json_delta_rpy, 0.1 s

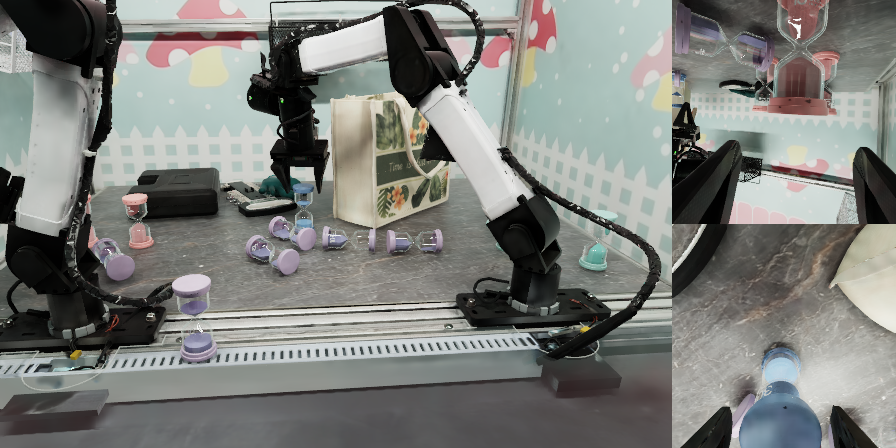R 356 5 95, 24 -8 -97, -24 -97 2, 59. L 133 429 125, 73 -24 -65, 31 95 0, 64. Camera -560 28 346, 94 -9 -34, -9 -100 0

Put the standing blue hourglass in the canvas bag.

{"right": {"grip": 0.60}}
